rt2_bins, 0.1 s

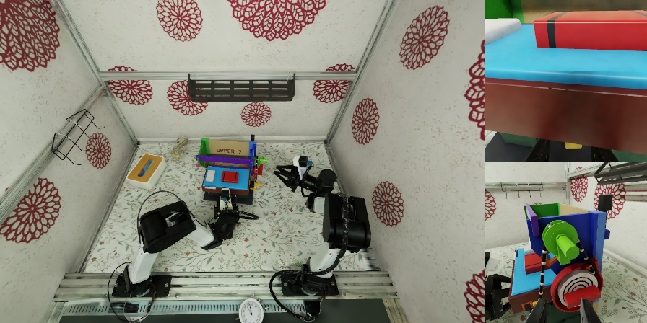R 366 -210 224, 44 90 5, 90 -44 -6, 25. L 336 6 82, 99 3 -13, 3 -100 -1, 33. Camera -130 -64 879, 64 0 -77, -1 -100 0

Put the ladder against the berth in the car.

0 128 128 128 128 128 128 185 123 128 128 128 128 128 164
